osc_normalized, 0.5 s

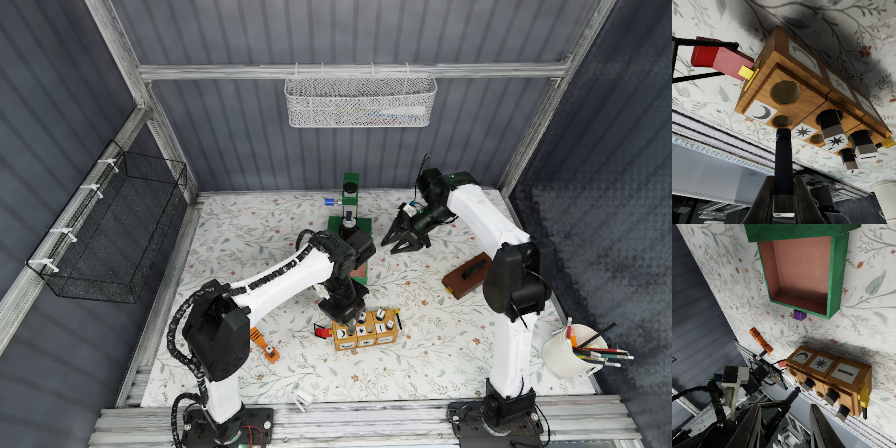R 370 -92 183, -16 70 -69, -22 -71 -67, 35. L 190 17 135, -25 -23 -94, 68 -74 0, 13. Camera -122 54 880, 63 -1 -77, -2 -100 -1

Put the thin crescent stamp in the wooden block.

[0.000, 0.000, 0.000, 0.000, 0.000, 0.000, 0.24, 0.003, -0.002, 0.009, -0.010, -0.005, 0.002, 1.00]
